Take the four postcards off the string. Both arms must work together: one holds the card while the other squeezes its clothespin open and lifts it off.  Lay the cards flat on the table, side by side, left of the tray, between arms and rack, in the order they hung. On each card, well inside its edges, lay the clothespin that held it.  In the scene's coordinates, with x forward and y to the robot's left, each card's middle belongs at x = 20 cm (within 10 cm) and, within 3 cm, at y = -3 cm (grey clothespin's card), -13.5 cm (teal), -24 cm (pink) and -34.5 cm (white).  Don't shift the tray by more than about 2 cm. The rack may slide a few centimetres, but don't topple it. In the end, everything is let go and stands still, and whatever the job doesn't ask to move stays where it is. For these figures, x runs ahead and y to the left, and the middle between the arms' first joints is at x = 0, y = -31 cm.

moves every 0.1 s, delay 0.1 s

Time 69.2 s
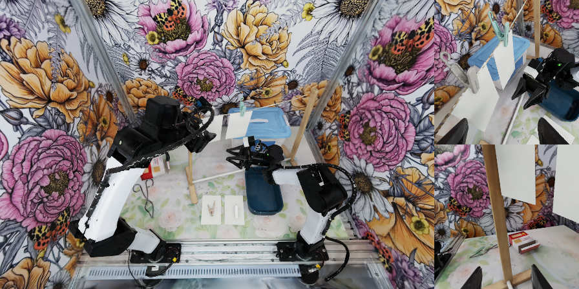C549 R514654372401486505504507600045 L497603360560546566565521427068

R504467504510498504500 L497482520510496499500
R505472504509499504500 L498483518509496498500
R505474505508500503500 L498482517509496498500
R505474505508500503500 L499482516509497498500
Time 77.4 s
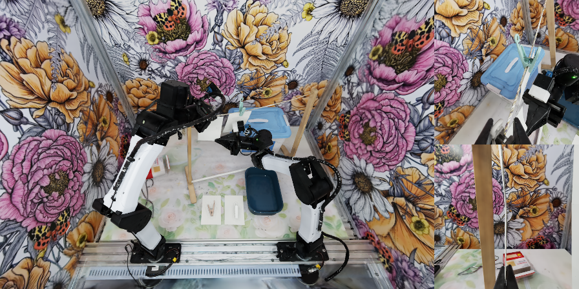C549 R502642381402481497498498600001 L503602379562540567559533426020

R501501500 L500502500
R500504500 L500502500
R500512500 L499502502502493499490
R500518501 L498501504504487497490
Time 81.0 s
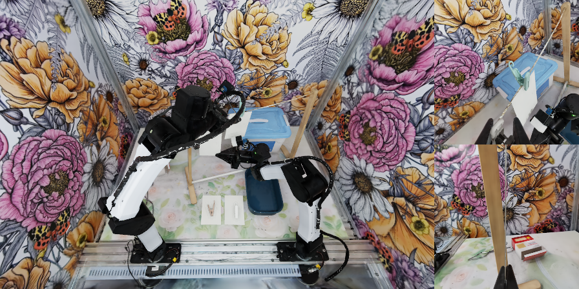C549 R503662372401486497496510599001 L510592367547532582576534444020

R506489469499500503499 L480528480489492503490
R502493471496500502499 L477534485487492503490
R499496470493500501499 L474540488485492504490
R497500465490500499499 L468547488483491505490
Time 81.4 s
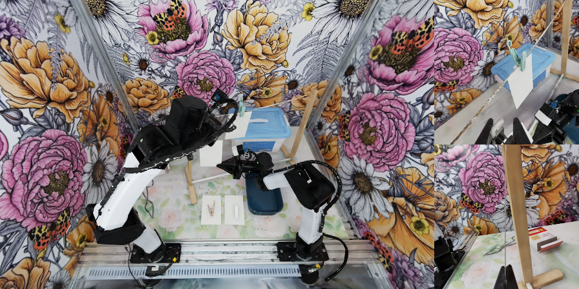C549 R504666362401488497495520598001 L504599362541540582579529446020

R497494473494500500499 L474536490486493504490
R493494478493501499499 L471535490486492503490
R489496480490502498499 L470537490485492503490
R486501475487501497499 L466546487483491504490
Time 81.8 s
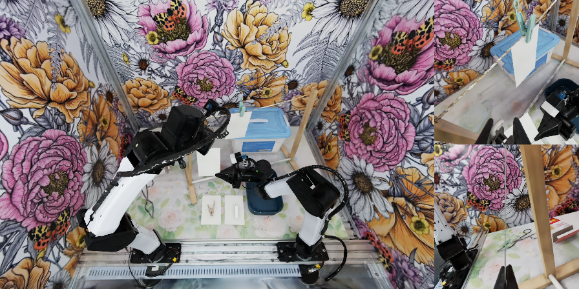C549 R502668352400491497495530595001 L496608359535550579582524449020

R489499481490501498499 L473537489485494503490
R489499485490502497499 L474537487485494503490
R487500486489503496499 L474539486484494502490
R483500481487503495499 L471547483482493503490
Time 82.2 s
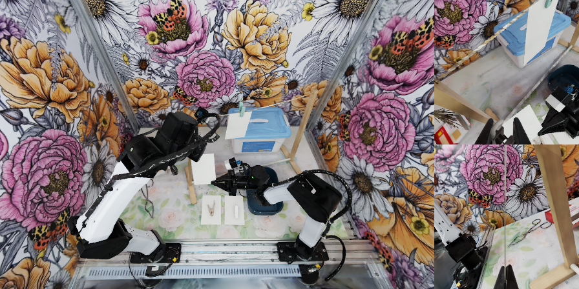C549 R497672346400496498497543590001 L489617357529559575586519452020

R487497485491502497499 L477538485484495503490
R488499489490504496499 L477537484484495503490
R487501491489505496499 L476540484484495502490
R484502488487505495499 L471548482481493503490
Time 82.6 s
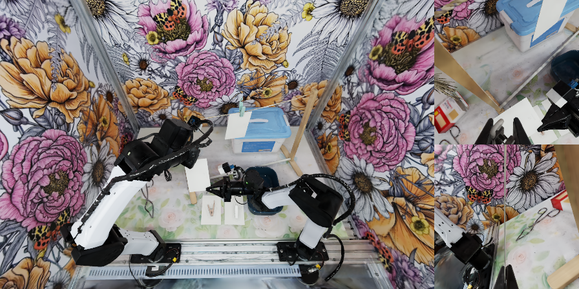C549 R492675341400503500501554584001 L482627354524568569588514456020

R487498489491503497499 L477538483484495503490
R487496492490504497499 L478536483484495502490
R485494494490505497499 L478540483483494503490
R481494492488505497499 L472548481480493503490
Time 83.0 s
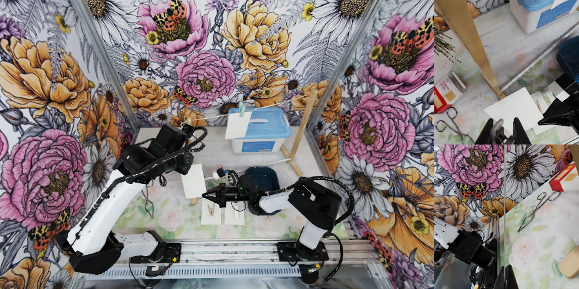C549 R488681336401512502509565576001 L475636351519576562591510460020

R484488494492503500499 L479537483484495503490
R483490496491505500499 L480537483484495502490
R481494496489506498499 L480539482483494502490
R477496493488506497499 L475545481480493503490
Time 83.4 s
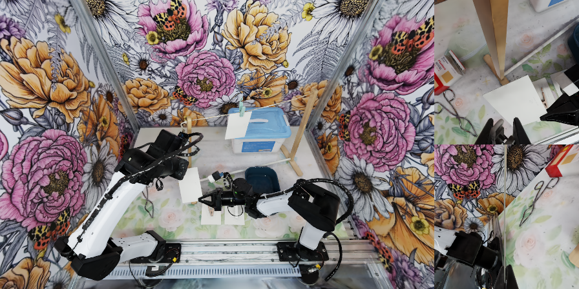C549 R484683332402517504515573567001 L469646348514584553594506465020

R474501491486505496499 L475547482479492503490
R474506493485507495499 L476548482478492503490
R475507495485507495499 L479546482479493502490
R474507494484507495499 L479546482479494502490
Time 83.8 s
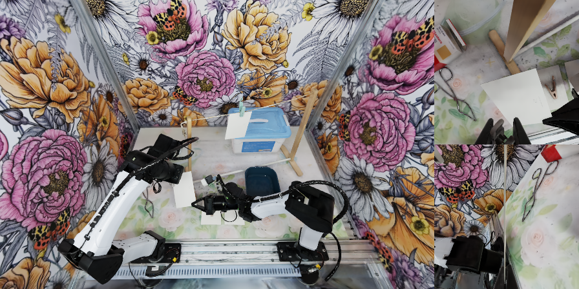C549 R476687328403525505523580555001 L462659346507591540597504475020

R473506494484508495499 L479547483478494502490
R474505494485508495499 L481545484478495502490
R473506493484508495499 L482546485478495502490
R472507494484508495499 L482546485478495501490
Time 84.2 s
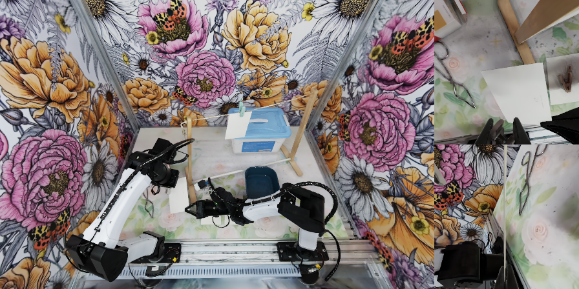C549 R469692324406533507533586539001 L455671344502597524599502483020

R473506495485507495499 L483543485479495501490
R473508494484507495499 L483544485479494500490
R472509494484507495499 L484544484479494500490
R472509494484507495499 L484543483480494500490
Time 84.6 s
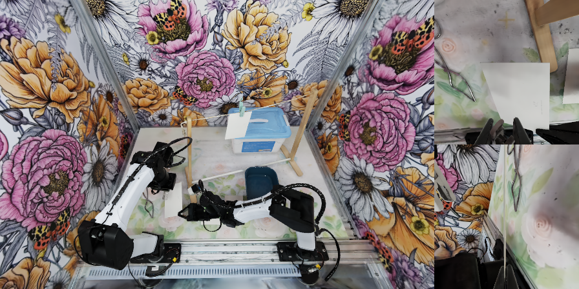C549 R461697322409541507542588522001 L449684343500600508600501492020

R480504496489505497499 L489530484484497500490
R484506498492504498499 L492524484486498499490
R486506499494503499499 L494521483487498499490
R483507499495503500499 L493524481486497499490
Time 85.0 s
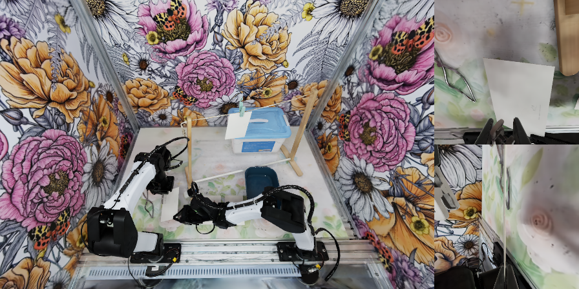C549 R457702321412547507547587510001 L446692343499600500600501497020

R484505498496502501499 L494523480486498499490
R485500497497501502499 L495519481487498498490
R486496498498501503499 L496515481488499498490
R486494499499501503499 L497514481488499498490
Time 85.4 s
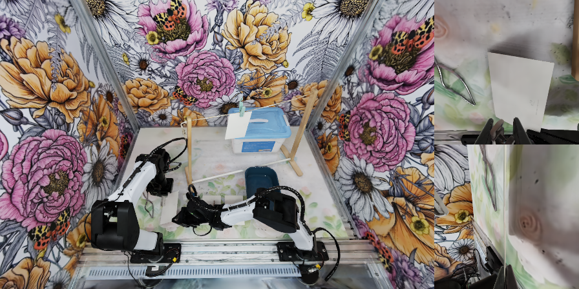C549 R455708320414550506550586505001 L444697342499600495600501500020

R486494499500500503499 L497513480488499499490
R486495499500500503499 L497513480487499499490
R487497499499500502499 L497513479487499499490
R490497499 L498511480488499499490
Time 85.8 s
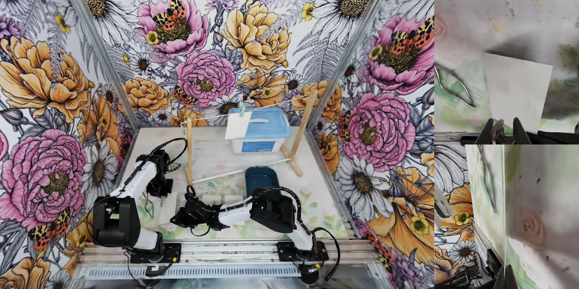C549 R452709320413549506549587503001 L444699342499600492600501501020

R492496498 L498508480489499498490
R494496498 L499506480490500498490
R494496498 L499505480490500498490
R494496498 L500505479490500498490
